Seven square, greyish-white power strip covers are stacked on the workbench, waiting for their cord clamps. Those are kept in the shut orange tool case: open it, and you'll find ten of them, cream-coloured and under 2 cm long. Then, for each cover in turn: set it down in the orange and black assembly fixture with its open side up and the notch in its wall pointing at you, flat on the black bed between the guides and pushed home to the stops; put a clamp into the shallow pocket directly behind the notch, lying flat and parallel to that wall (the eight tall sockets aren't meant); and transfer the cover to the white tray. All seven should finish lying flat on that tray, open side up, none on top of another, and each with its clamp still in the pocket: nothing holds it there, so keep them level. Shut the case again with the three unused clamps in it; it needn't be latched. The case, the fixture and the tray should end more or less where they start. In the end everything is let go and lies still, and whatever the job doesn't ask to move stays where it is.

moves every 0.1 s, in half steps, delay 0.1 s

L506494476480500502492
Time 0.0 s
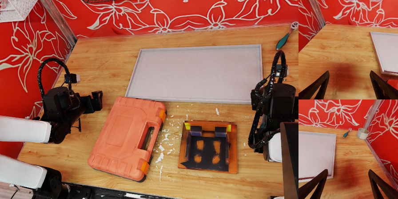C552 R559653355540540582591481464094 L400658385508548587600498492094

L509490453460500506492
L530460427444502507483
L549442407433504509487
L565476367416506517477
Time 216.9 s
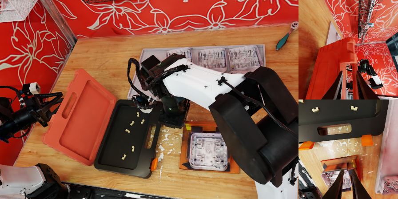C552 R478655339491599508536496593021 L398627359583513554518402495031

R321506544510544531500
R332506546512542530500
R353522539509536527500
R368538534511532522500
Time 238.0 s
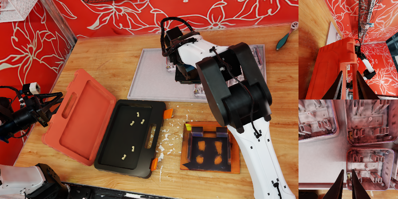C552 R499666386510595529598497479019 L398627359583513554518402495031

R505430495502504500500
R509418494504506499500
R537412472508524500500
R564408451515542501500
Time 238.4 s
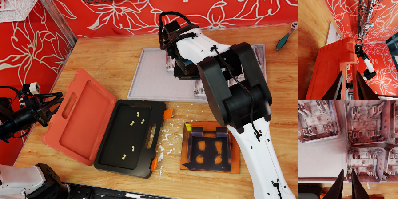C552 R499660385510595528597496478019 L398627359583513554518402495031

R595414422514556499500
R608422409514564497500
R617444401513568495500
R622462394513570493500
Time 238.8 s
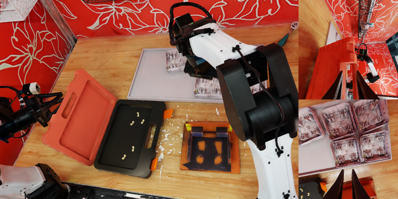C552 R512649374517594530589498455019 L398627359583513554518402495031

R628482387511572492500
R632492384513574491500
R634498384512574489505
R632500384512572489505
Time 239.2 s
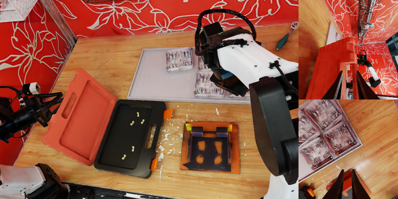C552 R532648354529593522568496427020 L398627359583513554518402495031

R630500386514572489500
R630502386514570487500
R630504385512568487500
R630506385509566486500
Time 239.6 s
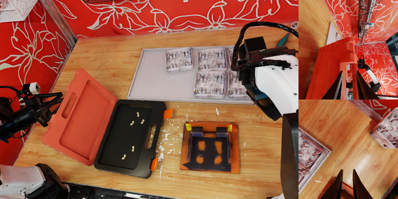C552 R553650334539591512537496407024 L398627359583513554518402495031

R619506393509560486500
R609506401507554486500
R597506413506548487500
R592508421504544487500
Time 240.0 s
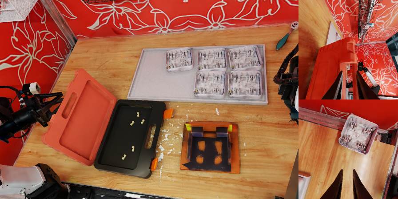C552 R572652316544590499502498400024 L398627359583513554518402495031

R587510424502540487500
R585510424500538488500
R565508436500530490500
R549508448498524492500
